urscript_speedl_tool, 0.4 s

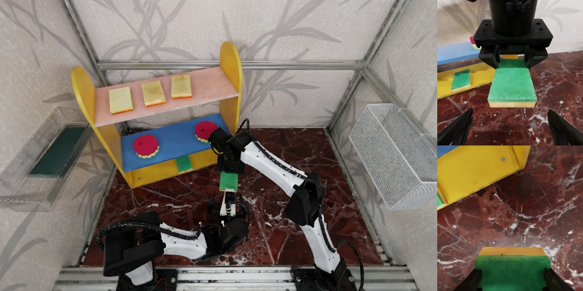R 44 735 486, -3 96 29, 100 5 -6, 56. L 31 733 365, 5 16 99, 100 6 -6, 93. Camera 879, 0 77 64, 100 0 0

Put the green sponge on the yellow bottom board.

speedl(in_tool([0.002, 0.000, 0.000, 0.00, 0.01, -0.01]), a=5) # right
rq_move(133) # right
speedl(in_tool([0.000, -0.003, 0.002, -0.01, 0.00, 0.00]), a=5) # left
rq_move(1) # left
